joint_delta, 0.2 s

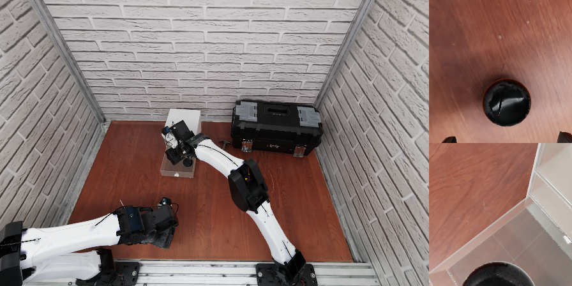R joints 41 139 124 -37 -8 -3, 451 126 101, 36 51 -78, 75 -66 -8, 50. L joints -63 66 39 -52 -11 -44, 118 136 72, 24 -8 -97, -31 -95 0, 70. Camera -116 -48 884, 63 -1 -78, 1 -100 1

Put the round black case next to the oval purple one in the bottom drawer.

R499538550482480480489 L500500500500500500501
